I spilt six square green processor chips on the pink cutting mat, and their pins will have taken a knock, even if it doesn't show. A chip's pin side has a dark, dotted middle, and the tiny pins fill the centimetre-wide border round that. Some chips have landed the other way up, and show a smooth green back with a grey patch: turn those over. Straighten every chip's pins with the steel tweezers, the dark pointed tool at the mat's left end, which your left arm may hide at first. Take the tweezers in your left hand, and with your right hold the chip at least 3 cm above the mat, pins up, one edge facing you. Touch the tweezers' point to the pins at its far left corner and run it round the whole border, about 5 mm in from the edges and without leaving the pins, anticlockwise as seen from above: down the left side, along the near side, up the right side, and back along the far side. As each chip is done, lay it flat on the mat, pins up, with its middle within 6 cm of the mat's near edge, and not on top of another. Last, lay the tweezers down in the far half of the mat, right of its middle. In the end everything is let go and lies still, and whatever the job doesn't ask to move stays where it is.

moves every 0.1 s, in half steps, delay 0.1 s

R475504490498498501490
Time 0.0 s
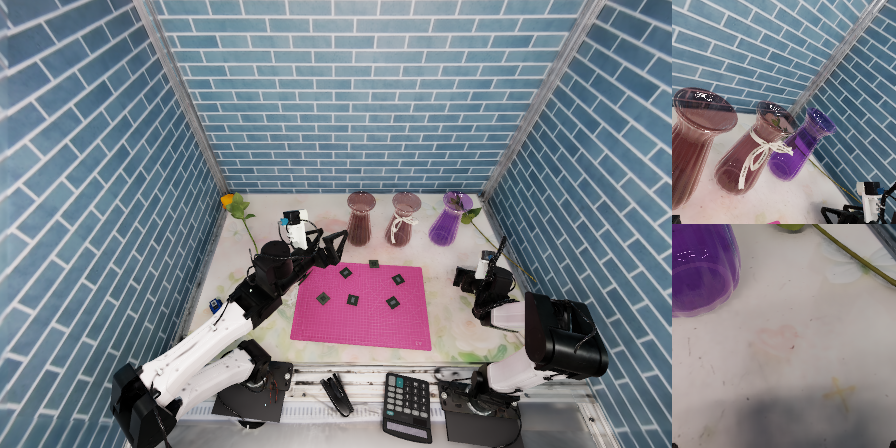C551 R617713375519551584598499479093 L497643362564505577565444449093

R450510481495496503490
R407508476495484503483
R376496477499474503488
R356488481502460504483
R347486481503450505489
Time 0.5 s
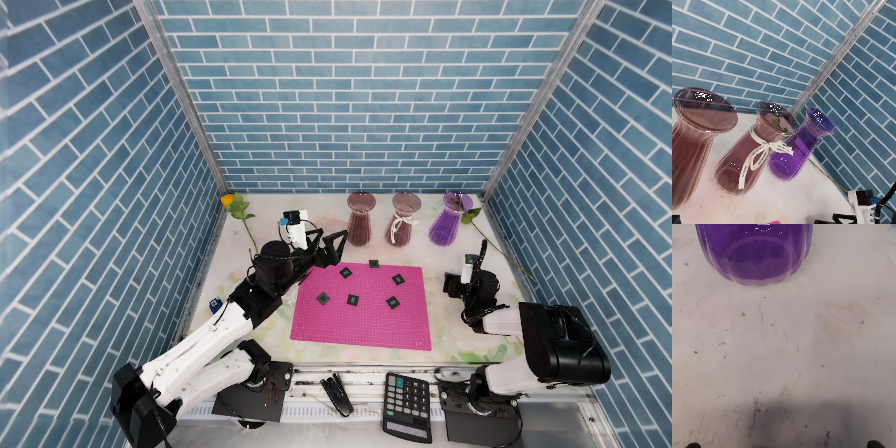C551 R597714371505553585600499495068 L497643362564505577565444449093

R346476488504444504488
R343466496508442503493
R342476493505440502500
R342484493504440503500
R343484492504442503500
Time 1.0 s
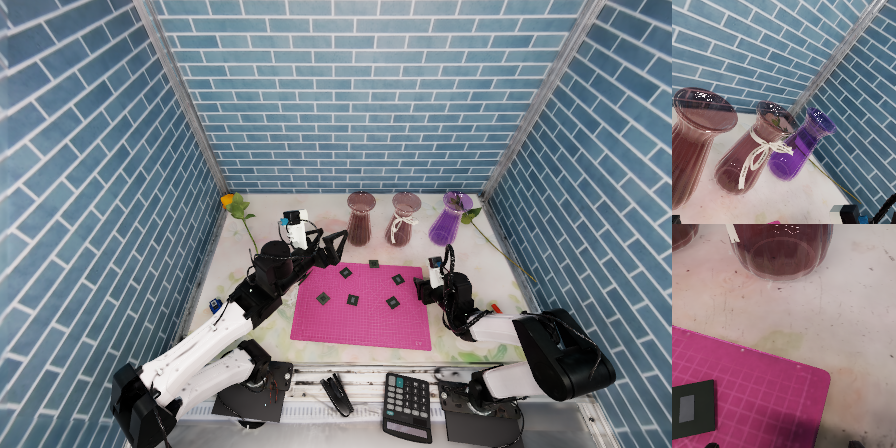C551 R567712368473552581595500532057 L497643362564505577565444449093

R343486490501446502500
R344480494504452503500
R346478497504460504500
R363484500502474504500
R376488503502488504500
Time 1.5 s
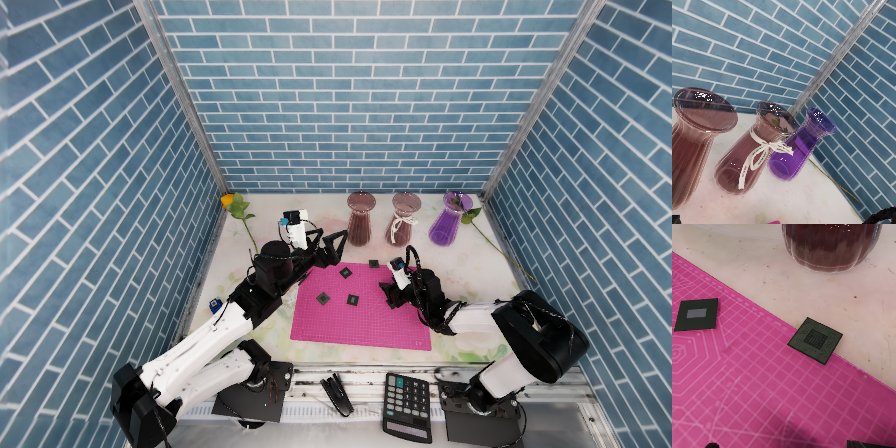C551 R539711365450552569581500559057 L497643362564505577565444449093

R398486507504496504500
R413486510506500508500
R441492521506502508500
R455490532506502508500
R468486534507502510500
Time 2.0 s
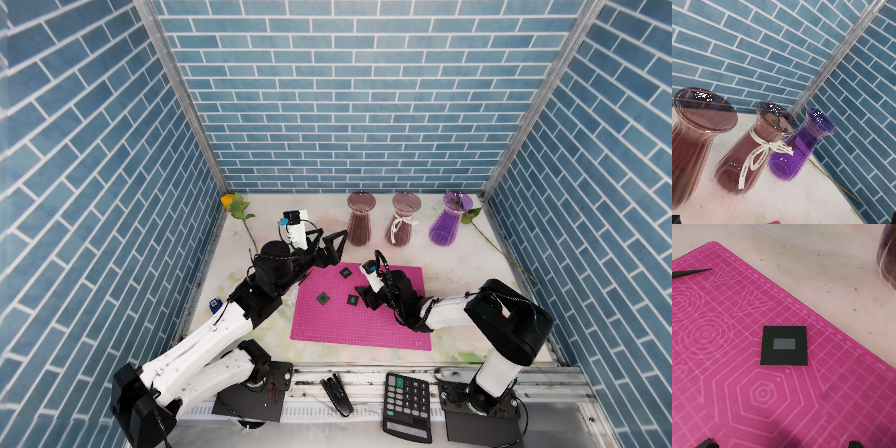C551 R520714364445554564576499565057 L497643362564505577565444449093

R473482531507502510500
R479478524507502510500
R483476520507502510500
R484474517507502510500
R486474516507502510500
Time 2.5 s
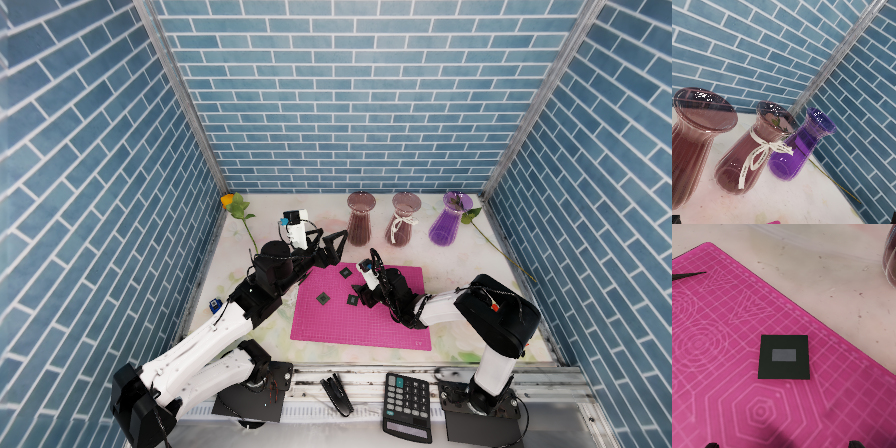C551 R519715366445553565576499565057 L497643362564505577565444449093

R486476516507502510500
R486476516506502508500
R487478513506502508500
R491484509503500505500
R496494502
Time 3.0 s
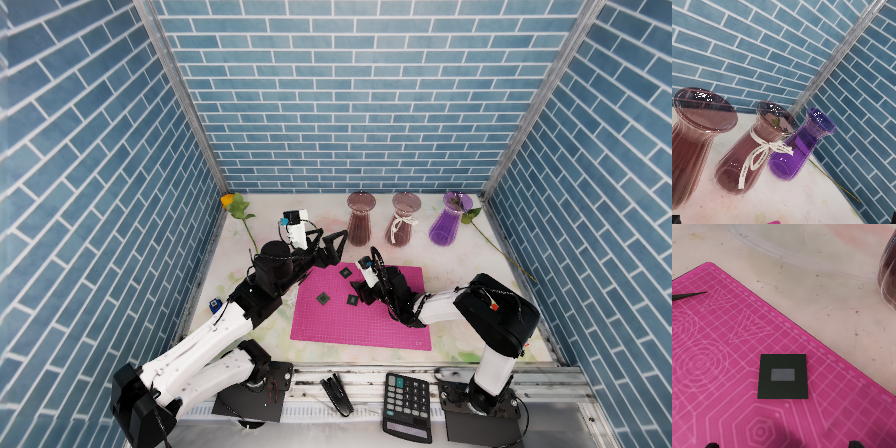C551 R517712369444549567577500564057 L497643362564505577565444449093

hold
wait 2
R481508521504502503500
R464514543504504504500
R450522557505504506500
R449522555505502506500
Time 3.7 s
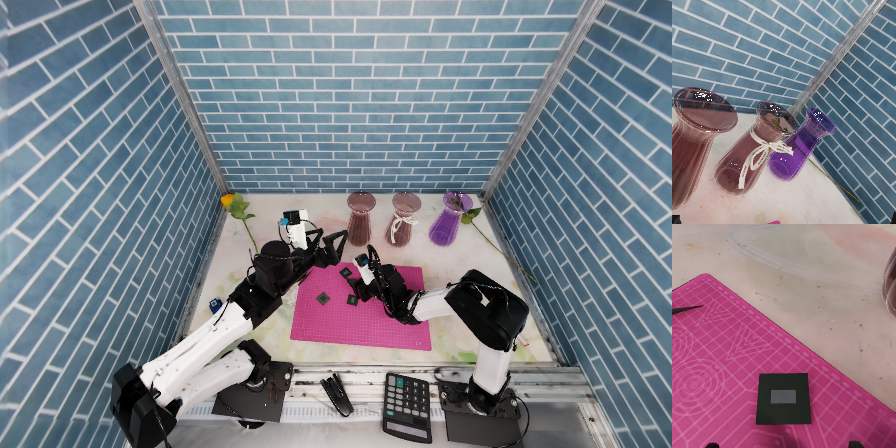C551 R512715374444548568578501563057 L497643362564505577565444449093

R462520540504502504500
R472522525
R485516510502500499500
R492514502
R497508499
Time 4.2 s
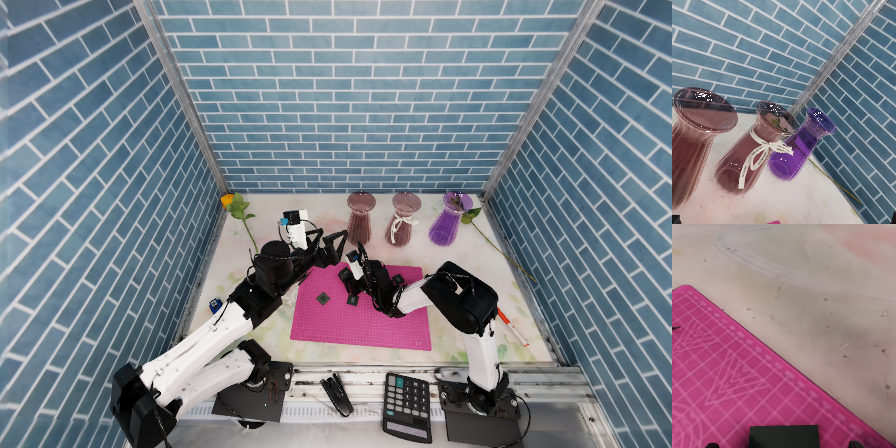C551 R508720379444547569578501563056 L497643362564505577565444449093

R497508499499498498500
R499510498
R498512496
R500516496498500496500
R503516496
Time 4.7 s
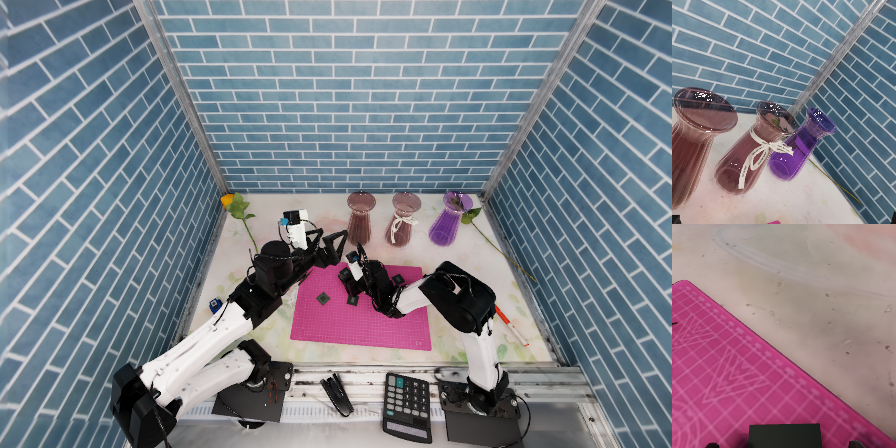C551 R508722379445548568578501563056 L497643362564505577565444449093

R502514495498500496500
R500514496
R502516495498500496500
R502520495497498495500
R503524492495498494500
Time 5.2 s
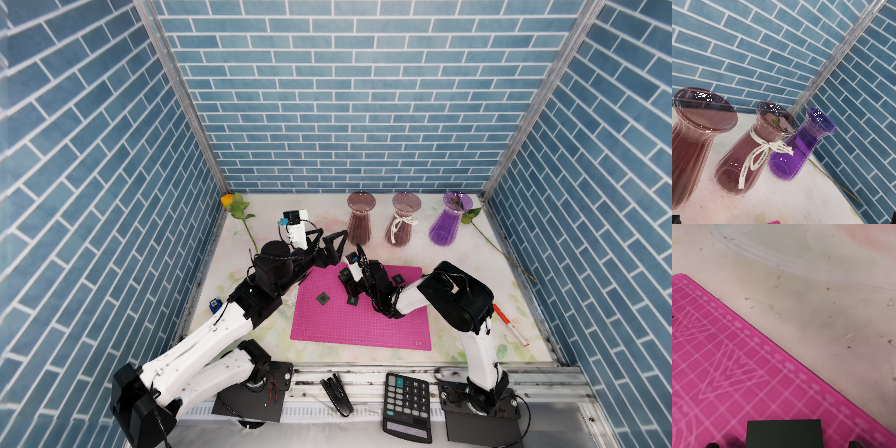C551 R508723379445547568578501562056 L497643362564505577565444449093

R503528492495498494500
R504532491494498492500
R506534490494500492500
R507534487491498491484
R508532485491498491484
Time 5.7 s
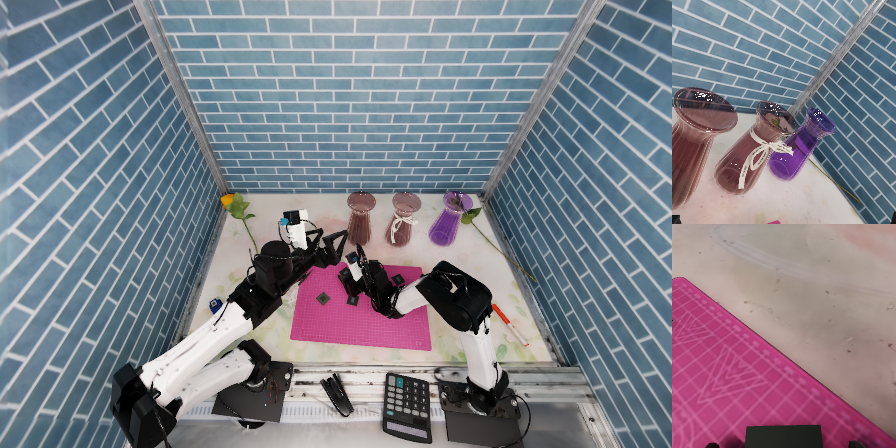C551 R507723380445546570579501562049 L497643362564505577565444449093

R507530483491496491486
R505526484492496493493
R501498488495498498461
R496470493497498504464
R509458482484502517466
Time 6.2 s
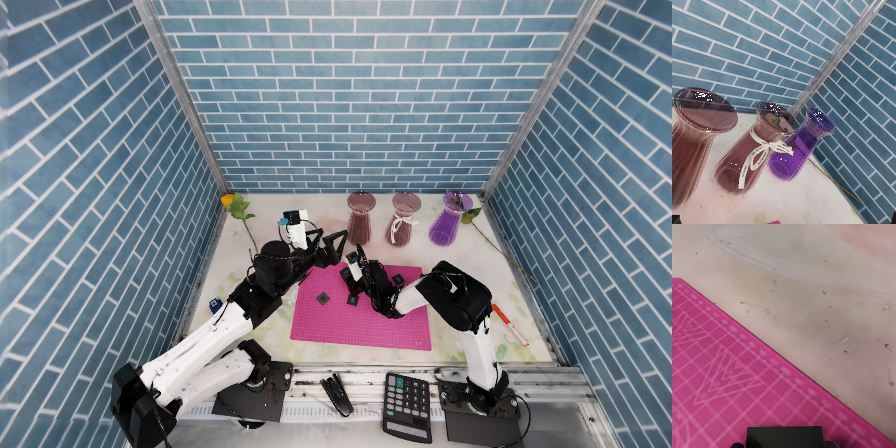C551 R508723380445546570579501562035 L497643362564505577565444449093

R520448469470506529466
R524418468465508556466
R525406469464512574490
R528416470462512580490
R524424468461512583490
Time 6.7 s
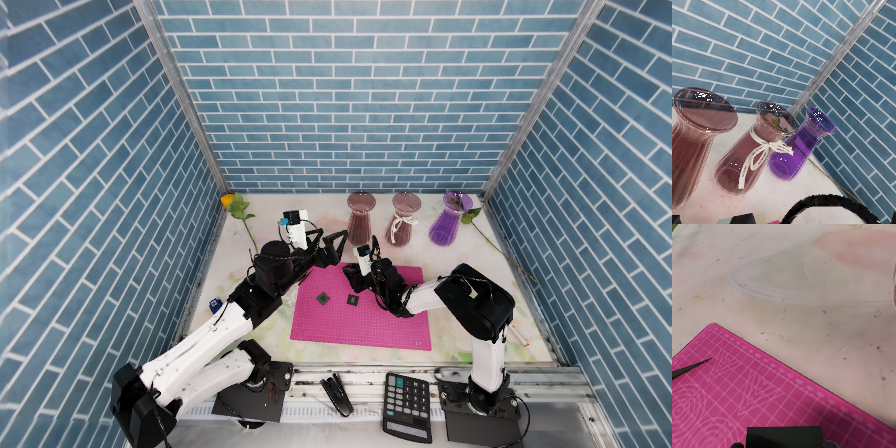C551 R510711377438541567578530554035 L497643362564505577565444449093

R524426463461508583490 L520512490516510505489
R525426465463504582490 L537524481531518509489
R528426463462502580490 L551556467550528519484
R528428463462500580490 L555568454566538525489
R528430459462496575490 L547570456575538529484
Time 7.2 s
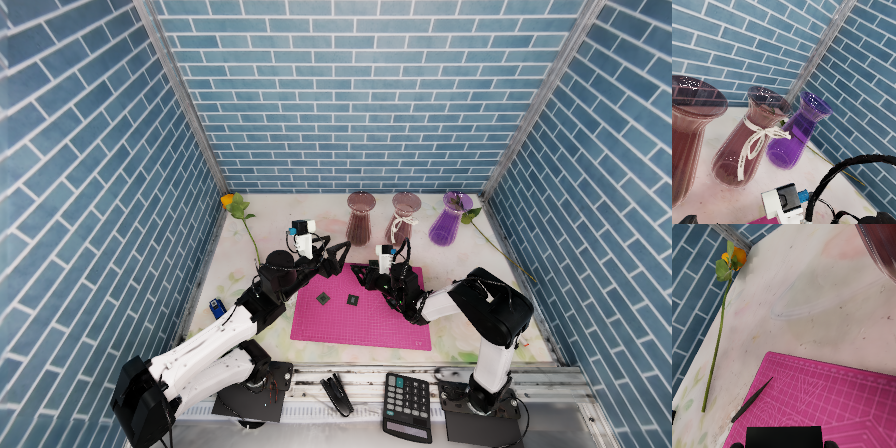C551 R516703372428527564558574534035 L502653360571503571564454438076

R527432457462492575490 L539558458582536528489
R527434460462490571490 L540544464578532521487
R523438461460490567490 L545534468573528515493
R527438457461488560490 L550536484554520509500
R534438451463488555490 L553538493536512504500
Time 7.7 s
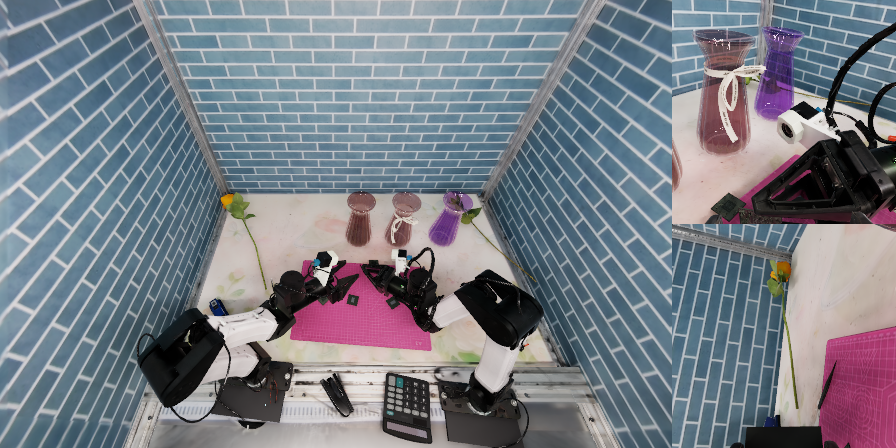C551 R522695366420510559517598506035 L512681355585506552553491416057

R536438457479492538490 L552522501522508500500
R533440463492494524490 L548508507514504497500
R520456474499496512490 L531478513516500492500
R512476480 L519462515515498490500
R508496485 L505464511513496491500
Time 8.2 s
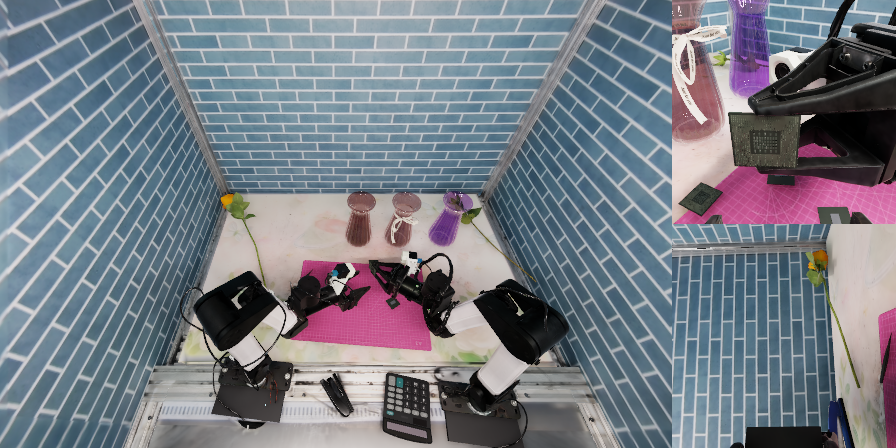C551 R527685362418500557499600499035 L520690354588508547547495412057

R506506486 L502472508512496492500
R507508487 L502472508511496495500
R507506487 L502474508511496495500
R506506490 L504480507507498496500
R504502494 L503484505507498496500
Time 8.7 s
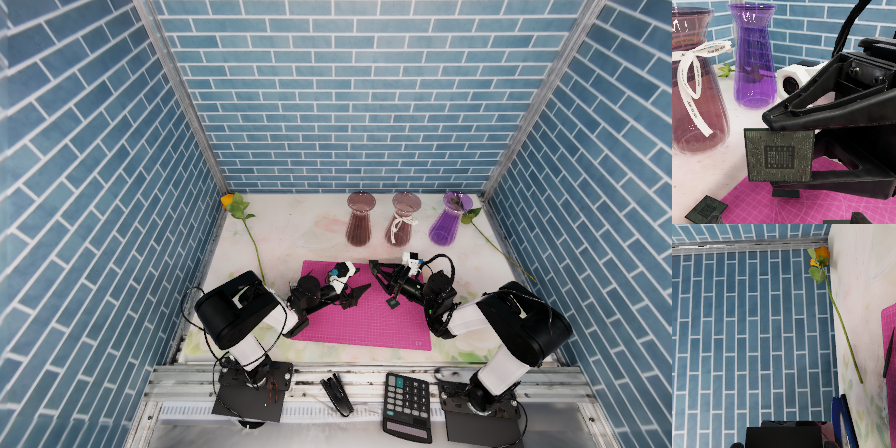C551 R528685361417501556499600497035 L520687354588505548548497412057

R501504497 L501490502
R502504499 L500496500
hold
hold
hold
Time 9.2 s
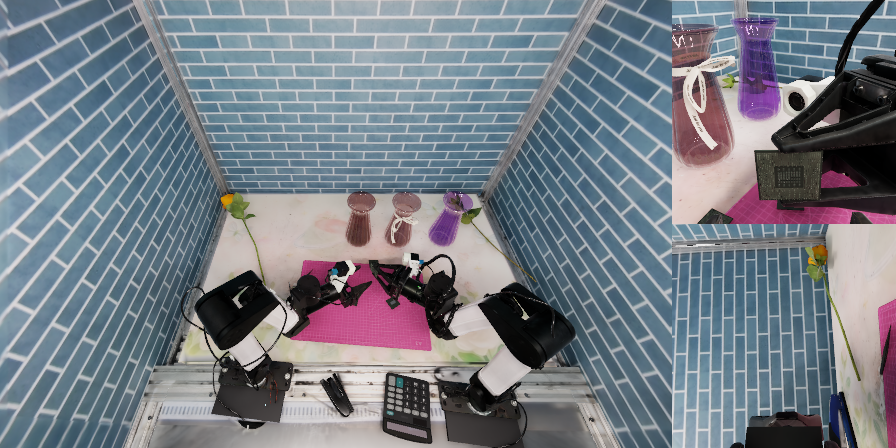C551 R528686360417502556500600497035 L521686355587502549549499413057

hold
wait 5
L515512508495500503500
L531520518492498506500
L541518524492498506500
L542516526492498506500
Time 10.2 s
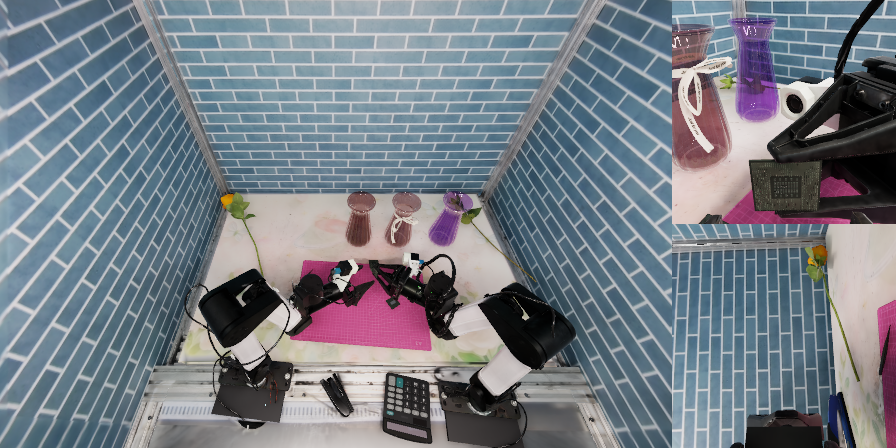C551 R528685360417502556500600497035 L524686356588503548548499412057

L531508520496498502500
L523502515498500501500
L513504509
L507504505
L504508503
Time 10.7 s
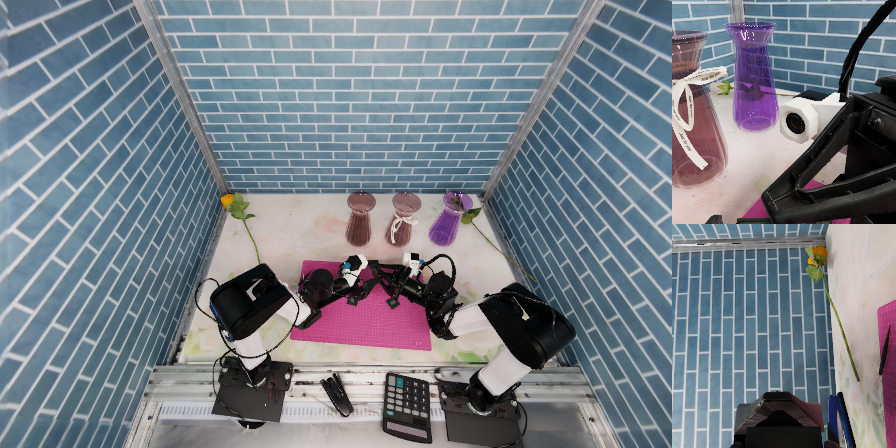C551 R528685360417502556500600497035 L529684359588501548548499412057

L501510502
L501510502
L501512502
L501510502
L501510502
L501508502
L501504502
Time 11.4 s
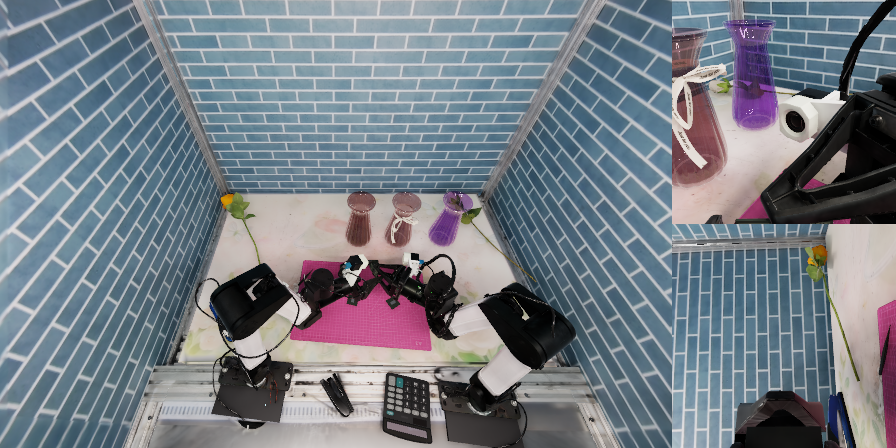C551 R528685360417502556500600497035 L529685359588503548548499412057

hold
hold
hold
hold
L500498500501500497460
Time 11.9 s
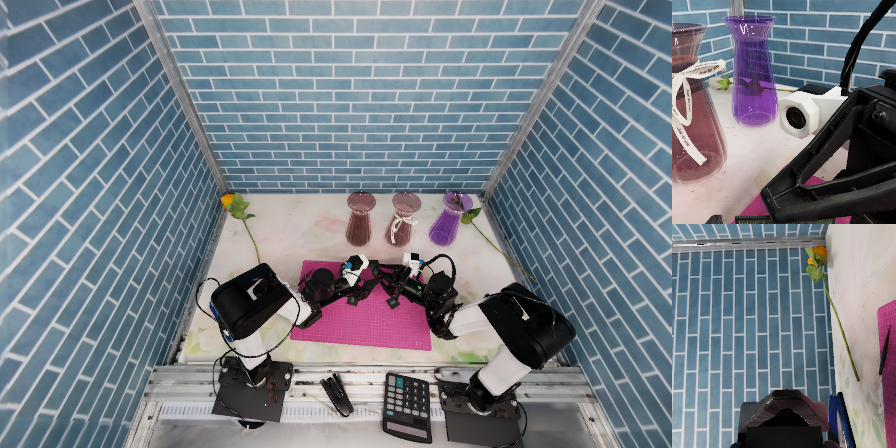C551 R528685360417502556500600497035 L529686359588504548548499412057

L500498500501500497460
L500498500501500497462
L498496501502500499466
L498496501502500499466
L498496501502500499466
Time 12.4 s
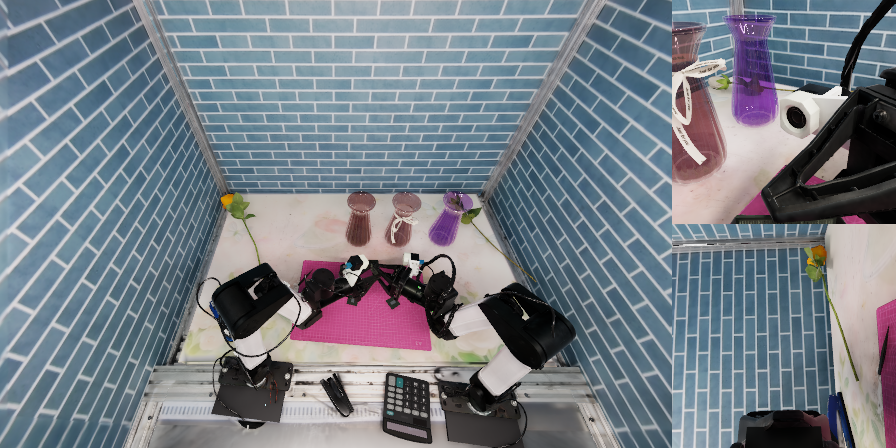C551 R528686360417502556501600497035 L530686359588504548548498412035

R498498501502500499521 L499496498
R498498501502500499521
R498498501500500500520
hold
hold
hold
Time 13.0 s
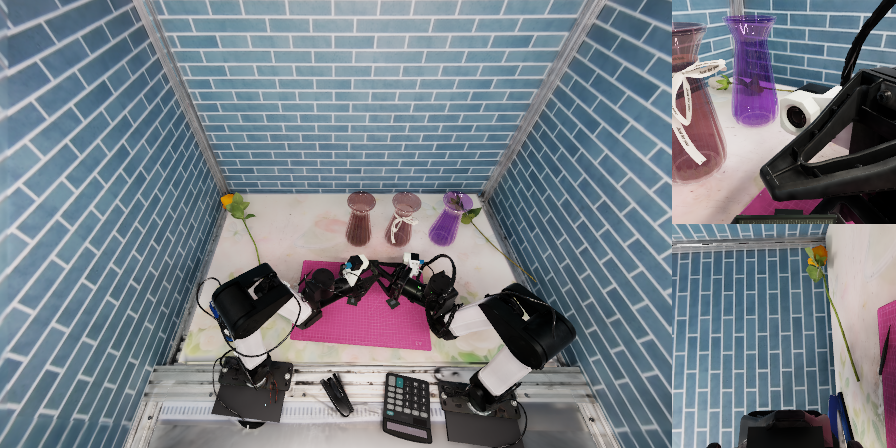C551 R528685360417502556500600498055 L530686359588503548548498412035

R518512500510496493500 L468526485492500506490
R538522499519492484500 L436554472483502515490
R541544493530488462500 L410582474457490540490
R533566481536484443500 L400588488436478559490
R509560478545478434500 L412570495432474564490
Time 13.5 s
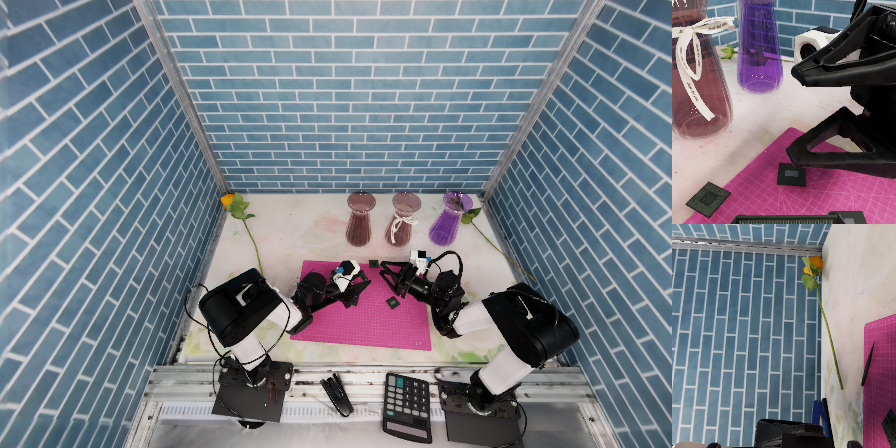C551 R535688362418506556513599510055 L519691356585518550552494415035

R497548481551476434500 L417580495426472571490
R487544480552472435500 L420606493419472579490
R486544480553470437500 L418614488415470584490
R482542478552466438500 L418604484417470580490
R483542475551462441500 L417592482423470577490
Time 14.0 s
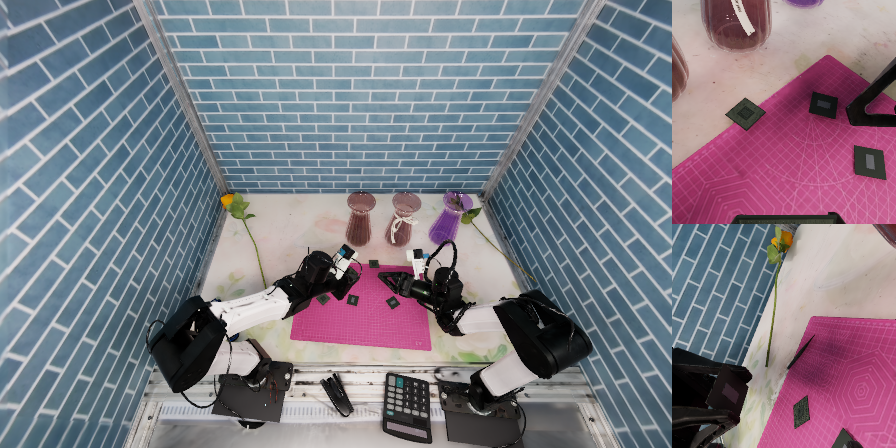C551 R534695359415521548544578543055 L512694360564561548567487427035

R480540474552460442500 L418586479424472576490
R479540472551458445500 L418576479425472574490
R480548470550456448500 L424568483429472572490
R480552470546454450500 L424564483430472569490
R480552470547450451500 L437568496440474562490
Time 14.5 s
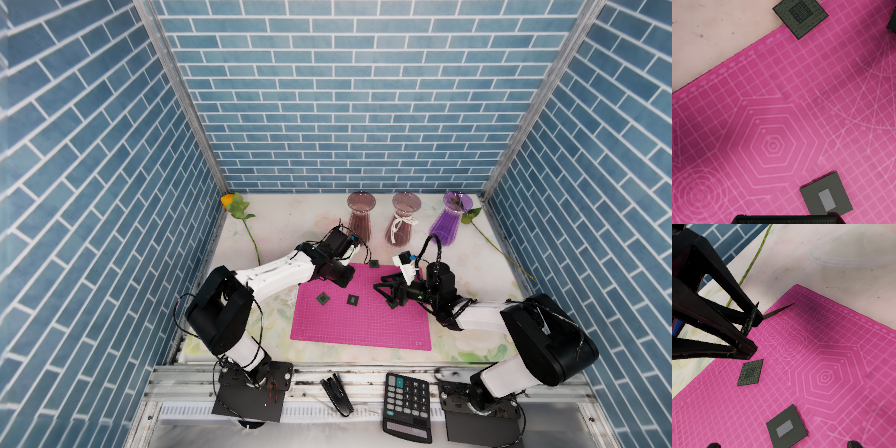C551 R531700356415535539551542575055 L507704364529592525581490442035

R477556469544448455500 L448572508447474554490
R475556472544450459500 L447576502457480544490
R472558472542450463500 L444576491466484535490
R474560471531462473500 L441562472472490530490
R474562471519474484500 L448550468475494526490
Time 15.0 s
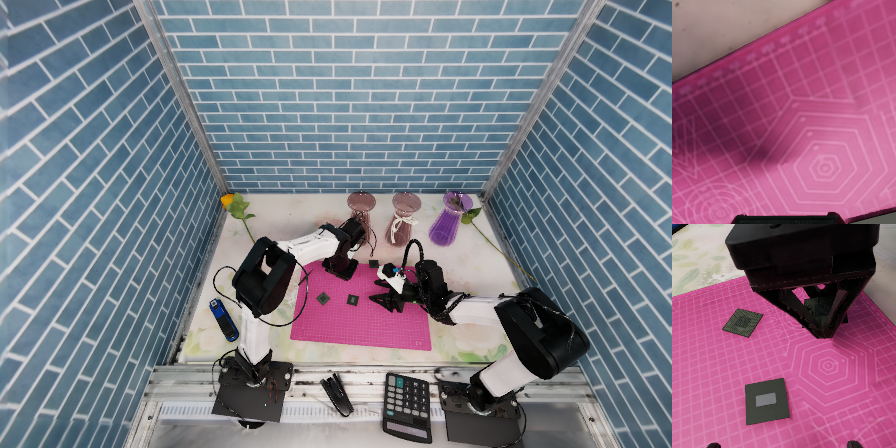C551 R527707352415546528533504594055 L504717370509599509588496452035

R478556478506486490500 L456538466478496522490
R481544489500492496500 L458532465480496522490
R487530496496496497500 L459526467480496519490
R490524498495498498500 L460522469480496519490
R492518497 L459524467480496519490
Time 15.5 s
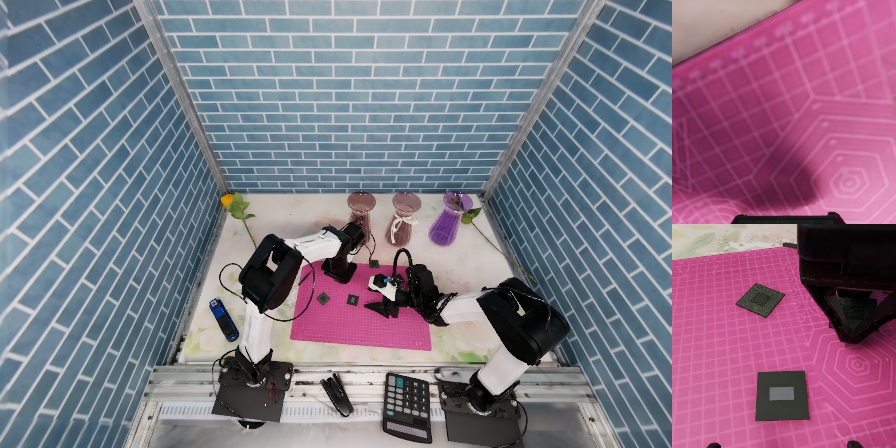C551 R524713350416548524527500596055 L503721370506600505588497452035

R493514499 L459526467480496519490
R493512499 L468520467484500517514
R495512498 L473514469485502514514
R495512498 L469504471487498513513
R495512498 L464496473487496513500
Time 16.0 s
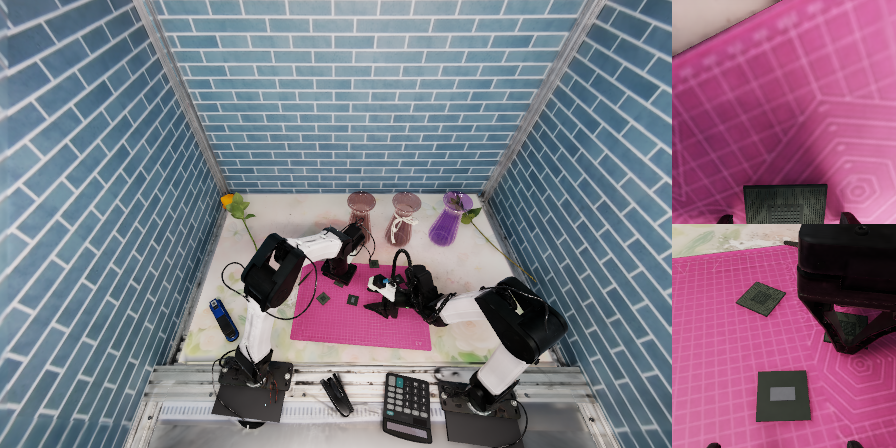C551 R524714350416548524527500596055 L502723369505600504588498452048

R495510498 L469478478492496511500
R496506500 L471460483498498505500
L455440482507500501500
L437422482519504497500
L419426474521504496505
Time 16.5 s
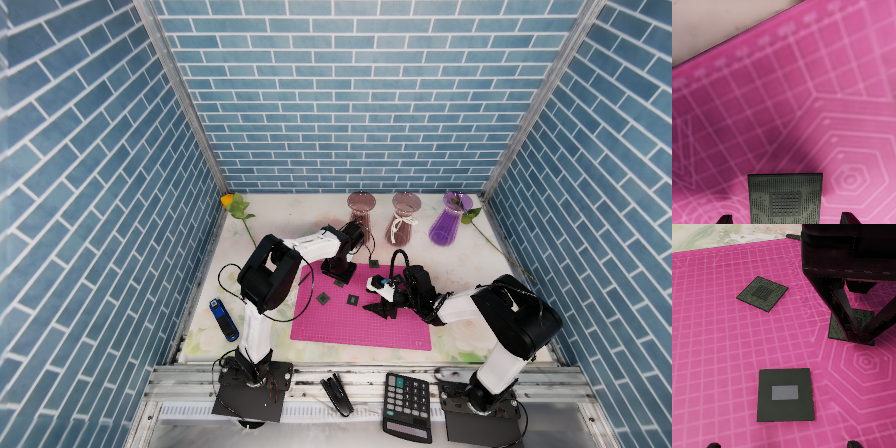C551 R523715350416549523527501596055 L501716370509599510588497452048

L415440469521504496505
L422462470512502501506
L430476468504500504500
L449490474499500507500
L463502476496500509500
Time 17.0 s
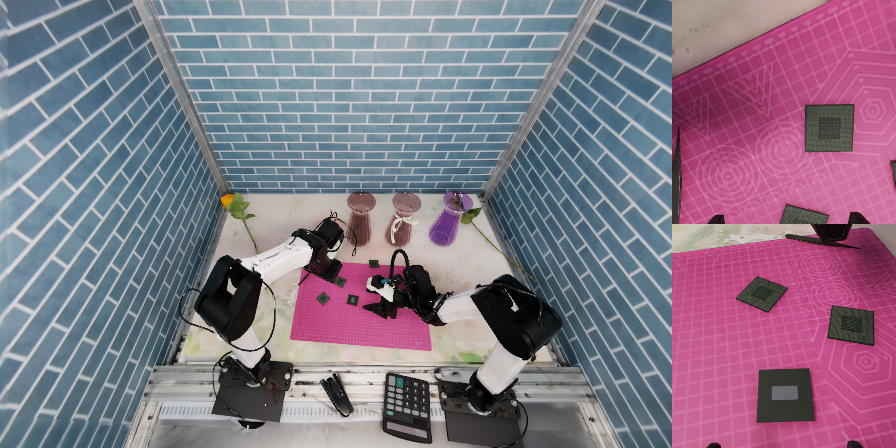C551 R523715350416549523527501596055 L491706368515596523588498452055

L470508477492500511500
L472510476491500509500
L472510476491500509500
L472510476491500509500
L476506479491500509500
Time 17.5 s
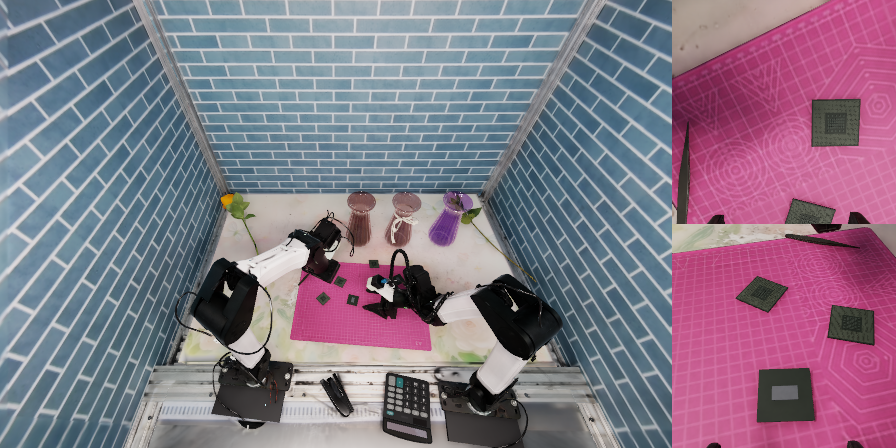C551 R523715350416549523527501596055 L489706367515596523588498452055

L482502482493500508500
L488500486496500504500
L494500492
L496500497
hold
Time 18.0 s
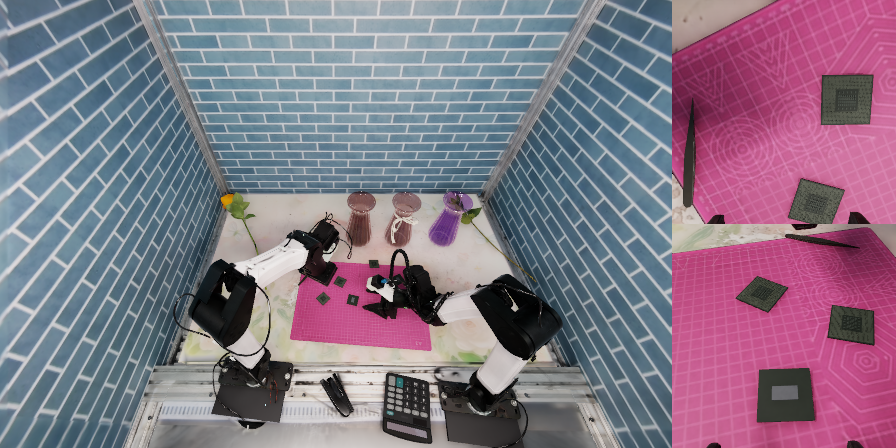C551 R523715350416549523527501596055 L487706365512597521587500452055

hold
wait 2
R479500511505500502500
R458502524509502504500
R446508525510500506500
R448512526511502504500
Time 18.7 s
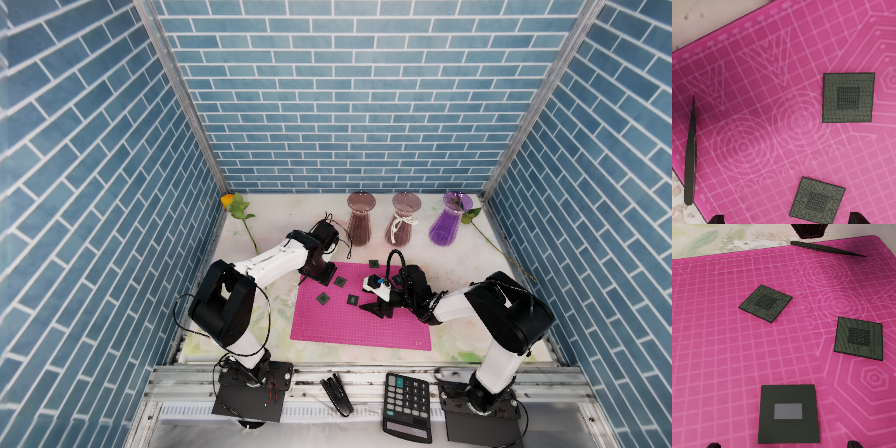C551 R517717351414547521524501597055 L487706365512597520588500452055

R466514522507504501500
R478516518506506499500
R493516513504506498500
R500518509501506497500
R505514506500506496500
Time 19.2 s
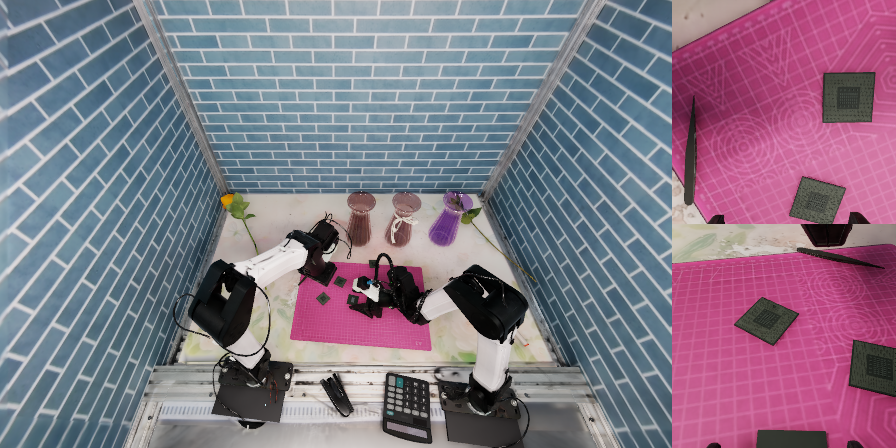C551 R512720352414546520523499597055 L487706365512597520588500452055

R505512506500506496500
R505514506500506496500
R505516506498506496500
R507518505497506495500
R507516505497506495500
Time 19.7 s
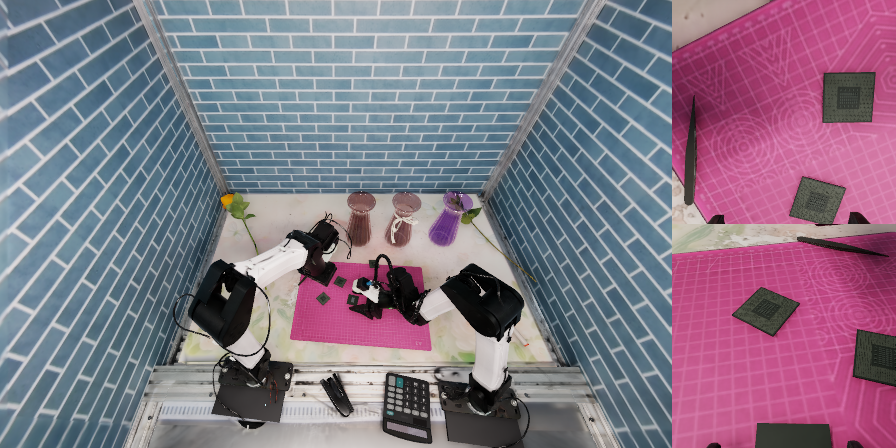C551 R512722352414547520523501597055 L487706365512597520588500452055

R506514504500506496500
R506518504497506495500
R508522503497506495500
R509524500496504493500
R511524499495504494484
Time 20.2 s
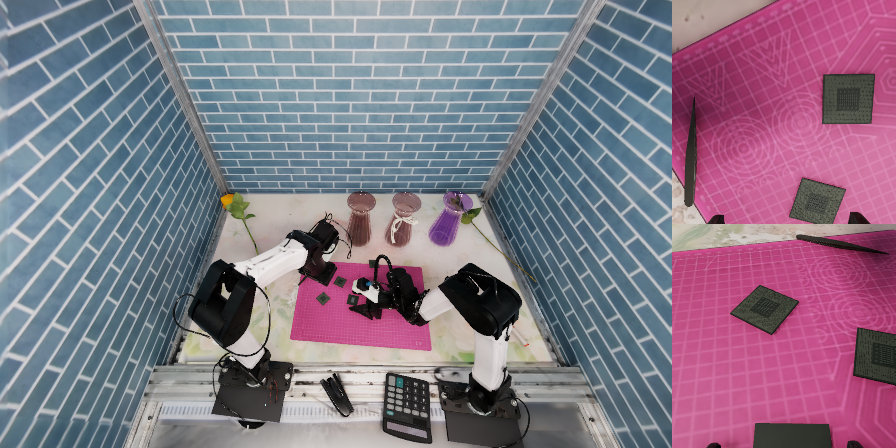C551 R512723352414546520523500597055 L487706365512597521588500452055

R513522498495504491484
R513518498495504491485
R513516500496506493494
R509496504498508496463
R505476511500510500464
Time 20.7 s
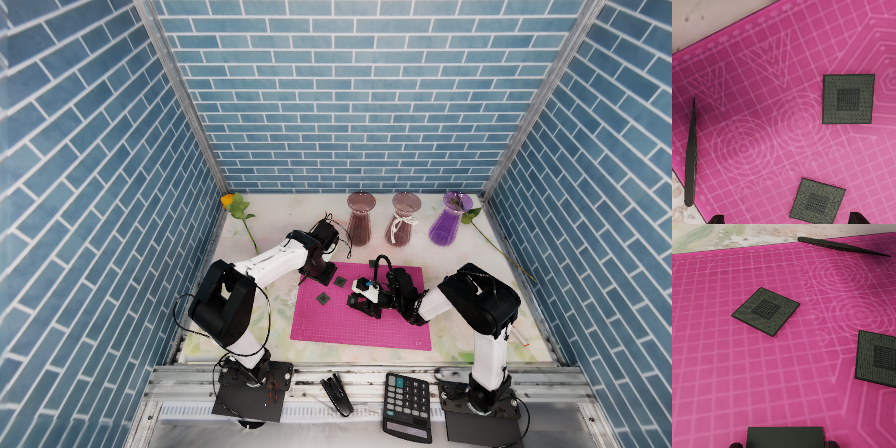C551 R512723352414546520523501597035 L487706365512597521588500452055

R516466501481520503466
R525458492464532505466
R527438500456542520466
R527434509450548530490
R531442516447552536490 L535482498515508481500
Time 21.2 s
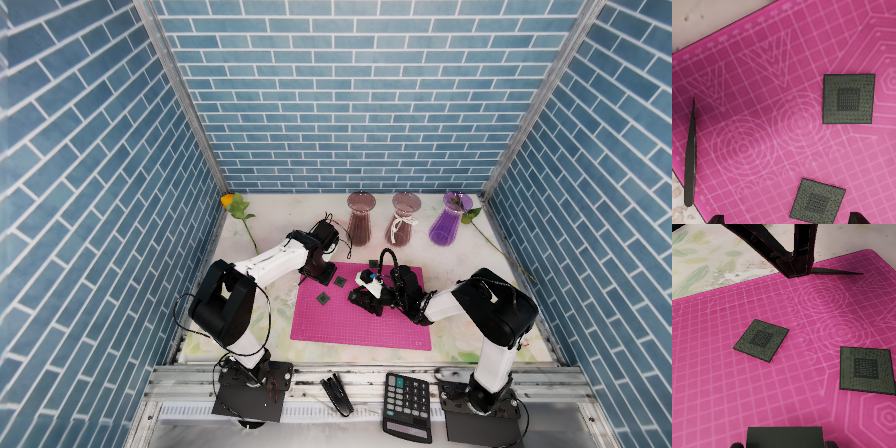C551 R513713352413542525536519591035 L487706365512597520588500452055

R531442522447554541490 L570462496530518462500
R533442521448552544490 L582442490546526450500
R534440523450550548490 L589416491557530440500
R534442523451546549490 L582410494562530437500
R534440523450544552490 L574412496564530436500
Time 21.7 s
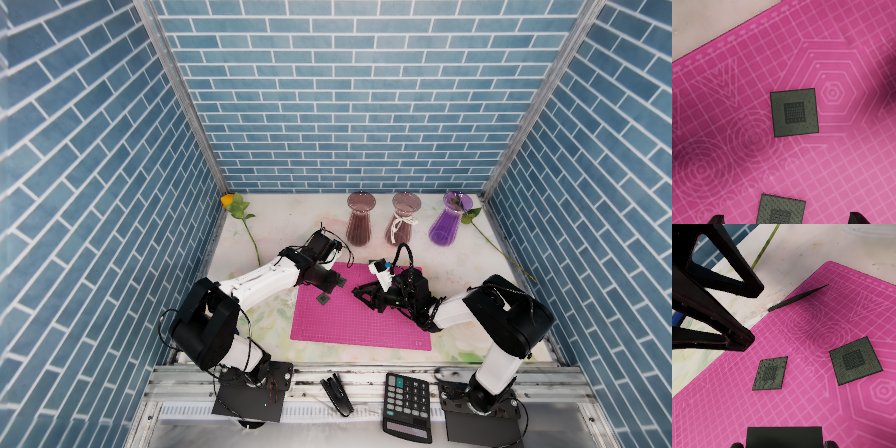C551 R517706354412532536548557566035 L494703360536586536581492441055

R534438523452542556490 L570414496564530436500
R536438522453540558490 L569406494566532435500
R538444521451538558490 L572392495571532432500
R539448520451536558490 L570382492574532429500
R533444521452530560490 L568378488576532428500
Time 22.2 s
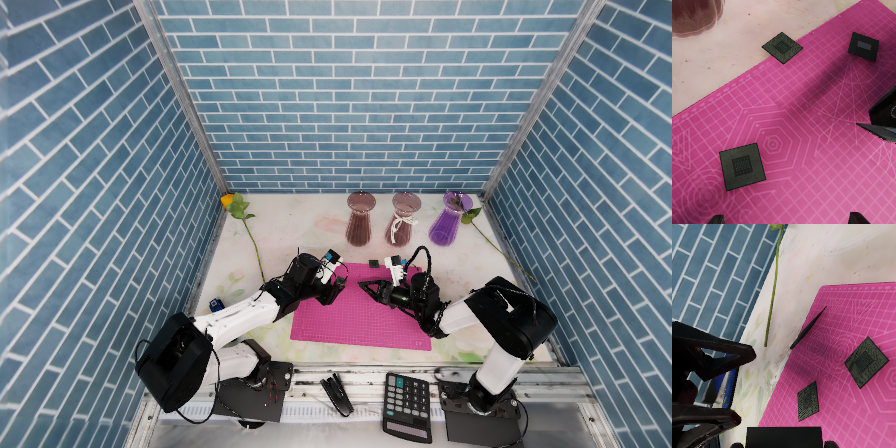C551 R521699356413519546536588532035 L501699356565557551567488427055

R527440522452526560490 L564376485577532427500
R529442521454524559490 L560368490578526429500
R537452519452522556490 L552364492578522429500
R540454518466518540490 L561380496566518440500
R540454518483516524490 L572400495553516450500
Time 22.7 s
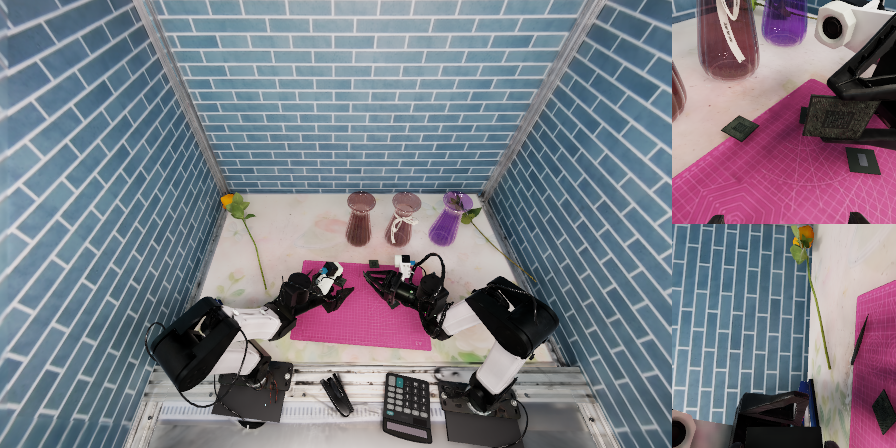C551 R524691359414506552507600500035 L509695355582522553555493417055

R530460511496512513490 L572418497538514465500
R522472504501510506490 L564424506527508473500
R516492501499508503490 L543414514524502477500
R514500502498506501490 L526428511519500479500
R514498502500506500490 L513448504514500484500
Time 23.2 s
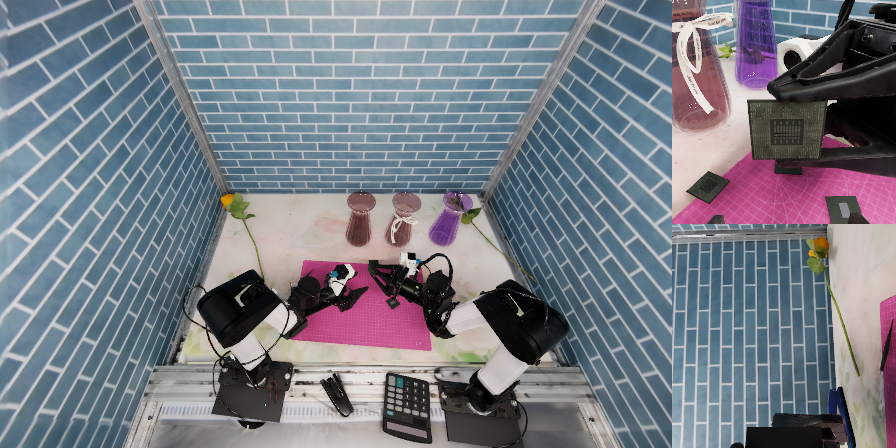C551 R526686360416501554500600498035 L519693354587511548549496413055

R514498502502506499490 L511450504513500487500
R513498500502506499490 L513452503513502487500
R510498502502506499490 L512454501513502487500
R506496504 L512456501512502487500
R504498503 L507466501509500491500
